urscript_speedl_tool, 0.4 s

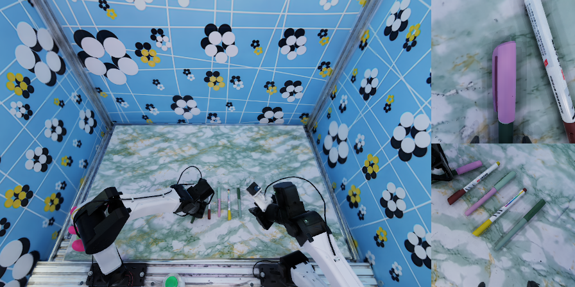R 144 741 292, -46 76 46, 70 -1 71, 31. L -81 873 341, 9 96 27, 94 1 -35, 35. Camera 895, 0 78 62, 100 0 0

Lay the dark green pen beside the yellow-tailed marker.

speedl(in_tool([0.000, 0.000, 0.000, 0.00, 0.00, 0.00]), a=5) # right
rq_move(171) # right
speedl(in_tool([-0.003, 0.000, 0.013, 0.00, 0.00, 0.00]), a=5) # left
rq_move(161) # left
